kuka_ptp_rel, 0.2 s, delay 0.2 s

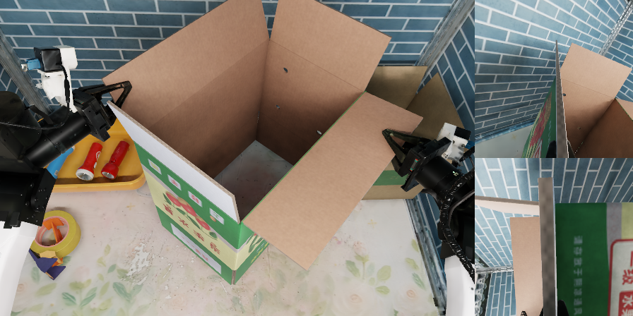R joints -21 70 79 -22 -49 79, 367 -304 432, 86 49 -15, -13 -9 -99, 5. L joints -4 83 96 -13 37 -24, 410 168 508, 74 -67 0, -61 -68 41, 5. Camera -5 5 963, 52 -5 -85, -2 -100 4

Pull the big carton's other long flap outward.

R: PTP_REL {A1 0.24, A2 2.49, A3 2.17, A4 -2.26, A5 -4.06, A6 -2.19}
R: GRIP(0.0)
L: PTP_REL {A1 -3.76, A2 -7.56, A3 -4.06, A4 -3.63, A5 -9.17, A6 -0.09}
L: GRIP(0.0)
